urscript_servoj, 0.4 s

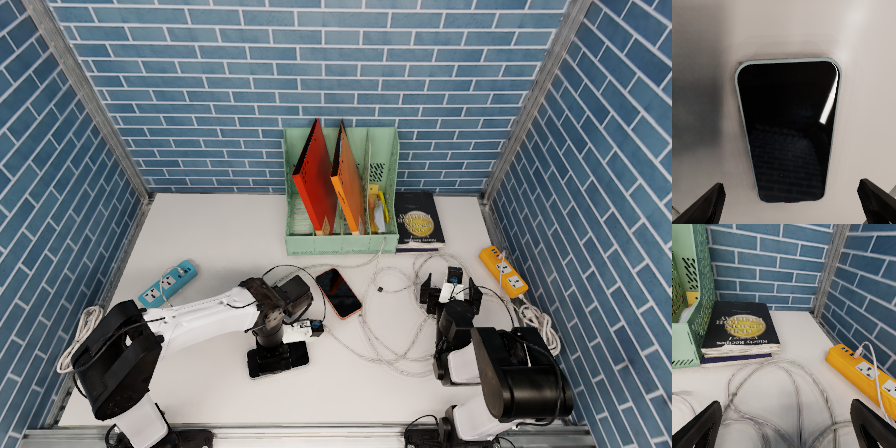R joints 1 89 9 70 16 -6, 348 -347 116, 95 -26 -17, -23 -96 15, 90. L joints -48 99 65 -57 0 28, 195 86 57, -2 2 -100, -97 -23 1, 90. Camera -115 -45 905, 63 -2 -77, -1 -100 1
servoj([0.0115, 1.5490, 0.1510, 1.2246, 0.2705, -0.0982]) # right
rq_move(0) # right
servoj([-0.8308, 1.7346, 1.1315, -0.9907, 0.0035, 0.4941]) # left
rq_move(0) # left

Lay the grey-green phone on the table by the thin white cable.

servoj([-0.8326, 1.7706, 1.0523, -0.8510, 0.0020, 0.4739]) # left
